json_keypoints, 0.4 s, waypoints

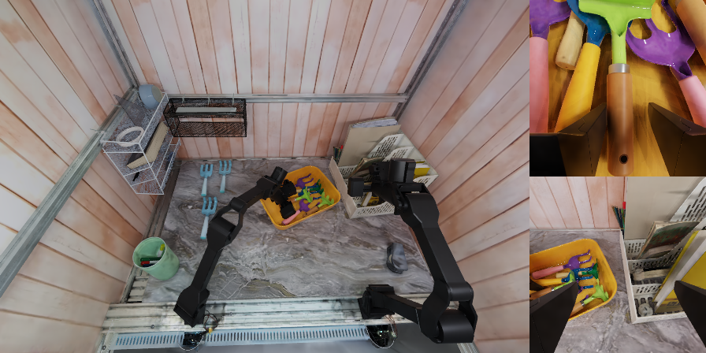R 349 -306 293, 79 1 -62, 1 -100 0, 86. L 434 -59 21, 16 -52 -84, -95 -30 1, 37. Camera -111 67 892, 63 -2 -77, -2 -100 0
{"right": {"points": [254.4, -307.1, 366.9, 348.2, -252.8, 293.1, 349.6, -358.7, 293.0]}, "left": {"points": [414.8, 4.0, 121.2, 406.6, -67.3, 20.8, 460.9, -50.1, 20.4]}}

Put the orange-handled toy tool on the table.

{"right": {"points": [254.2, -307.1, 367.0, 348.1, -252.7, 293.2, 349.5, -358.7, 293.0]}, "left": {"points": [417.2, 1.1, 117.8, 410.9, -71.2, 18.1, 465.0, -53.8, 18.3]}}
